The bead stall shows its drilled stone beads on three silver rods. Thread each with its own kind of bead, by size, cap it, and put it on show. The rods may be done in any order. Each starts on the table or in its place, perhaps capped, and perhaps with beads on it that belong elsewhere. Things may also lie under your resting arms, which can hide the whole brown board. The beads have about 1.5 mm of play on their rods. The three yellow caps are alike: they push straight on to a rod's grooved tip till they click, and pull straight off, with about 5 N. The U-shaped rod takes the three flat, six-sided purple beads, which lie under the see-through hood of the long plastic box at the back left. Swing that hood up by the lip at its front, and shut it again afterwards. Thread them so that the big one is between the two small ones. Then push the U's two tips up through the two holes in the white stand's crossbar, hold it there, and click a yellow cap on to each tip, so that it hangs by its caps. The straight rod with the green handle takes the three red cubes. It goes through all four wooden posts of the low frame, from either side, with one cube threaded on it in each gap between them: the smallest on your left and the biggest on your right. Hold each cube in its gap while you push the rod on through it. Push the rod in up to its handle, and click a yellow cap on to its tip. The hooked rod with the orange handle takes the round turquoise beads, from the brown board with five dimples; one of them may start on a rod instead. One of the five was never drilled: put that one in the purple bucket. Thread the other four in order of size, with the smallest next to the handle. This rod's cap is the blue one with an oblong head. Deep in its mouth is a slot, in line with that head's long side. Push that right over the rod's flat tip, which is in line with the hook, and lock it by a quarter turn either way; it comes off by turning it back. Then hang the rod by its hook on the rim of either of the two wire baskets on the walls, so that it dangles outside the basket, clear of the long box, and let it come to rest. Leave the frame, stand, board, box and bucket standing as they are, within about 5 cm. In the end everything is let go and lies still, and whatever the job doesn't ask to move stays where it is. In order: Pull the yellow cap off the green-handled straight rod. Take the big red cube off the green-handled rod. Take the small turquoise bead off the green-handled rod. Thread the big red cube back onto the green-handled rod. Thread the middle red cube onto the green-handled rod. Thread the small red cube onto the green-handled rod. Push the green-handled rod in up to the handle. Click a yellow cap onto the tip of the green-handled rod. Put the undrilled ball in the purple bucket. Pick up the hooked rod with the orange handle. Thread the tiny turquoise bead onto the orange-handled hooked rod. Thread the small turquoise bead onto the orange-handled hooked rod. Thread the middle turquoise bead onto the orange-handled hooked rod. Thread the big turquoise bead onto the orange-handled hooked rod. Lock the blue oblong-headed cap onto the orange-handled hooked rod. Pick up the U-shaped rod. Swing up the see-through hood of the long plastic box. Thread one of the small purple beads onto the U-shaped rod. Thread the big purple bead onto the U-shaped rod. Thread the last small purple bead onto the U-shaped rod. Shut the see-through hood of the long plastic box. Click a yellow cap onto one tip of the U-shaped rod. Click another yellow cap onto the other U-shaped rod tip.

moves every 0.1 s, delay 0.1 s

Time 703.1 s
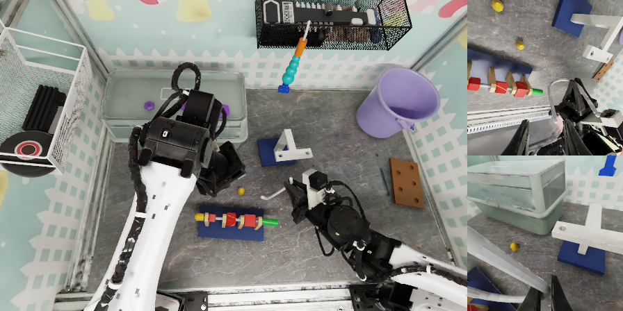C566 R548649297452533581587508549009 L511626292550586509577451541041

R492518513491518501492 L464499516519500511540
R486520516491517500492 L463498518521500511522
R484521520491518500492 L464499520522501511512
R481520523491517500492 L465499519522501511500
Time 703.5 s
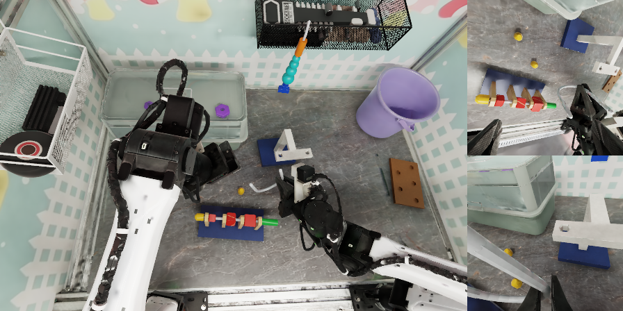C566 R544652300462538584592512536009 L502628294542589519581454535091

R480520524492515499492 L465498521523501511500
R481520525492514498492 L465498523524501511500
R481519526493513498492 L466498523523501511500
R490518516494510498492 L463500526526501513500
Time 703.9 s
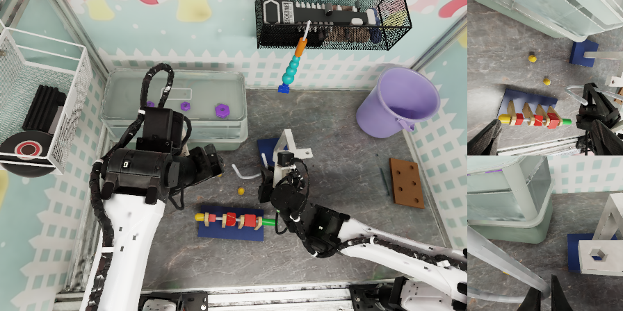C566 R533654310474544586596516522009 L490632298534588534586456527092

R502518506495507497492 L460501529528501515500
R508517500496505496492 L469497524524501512500
R507514500497504497492 L468495528527500513500
R505512501498504497492 L468496530530501514500
